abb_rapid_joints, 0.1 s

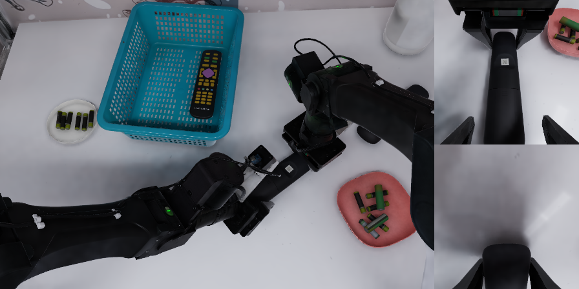R joints 22 119 85 -55 1 72, 358 -162 23, 0 1 -100, -78 -63 -1, 47. L joints -53 101 48 13 -1 -2, 268 -54 60, 46 -59 -66, -78 -62 2, 71. Camera 10 -15 724, 47 4 -88, 3 -100 -3
T_ROB_R: MoveAbsJ [22.0,118.8,85.1,-55.0,0.6,72.4], vmax, fine, tool0;
T_ROB_R: g_MoveTo 46.9;
T_ROB_L: MoveAbsJ [-52.6,101.2,47.7,12.9,-0.7,-2.0], vmax, fine, tool0;
T_ROB_L: g_MoveTo 71.2;

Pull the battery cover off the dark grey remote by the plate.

T_ROB_R: MoveAbsJ [22.0,118.7,84.8,-55.7,0.8,72.5], vmax, fine, tool0;
T_ROB_R: g_MoveTo 1.5;
T_ROB_L: MoveAbsJ [-52.7,101.5,48.0,12.5,-1.1,-1.7], vmax, fine, tool0;
T_ROB_L: g_MoveTo 72.4;
